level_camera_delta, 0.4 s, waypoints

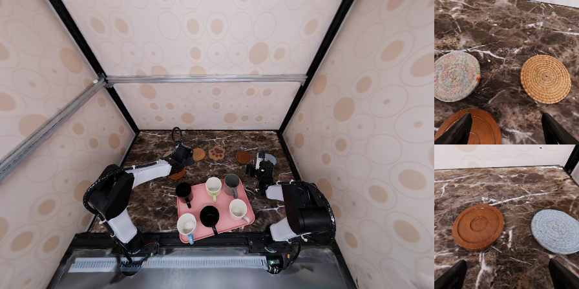R 240 728 449, 5 49 87, 100 0 -5, 95. L -202 716 486, -10 71 70, 98 -4 18, 78. Camera 798, 0 77 64, 100 0 0

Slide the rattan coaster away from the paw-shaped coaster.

R469502512485491500485 L549517507469487497499
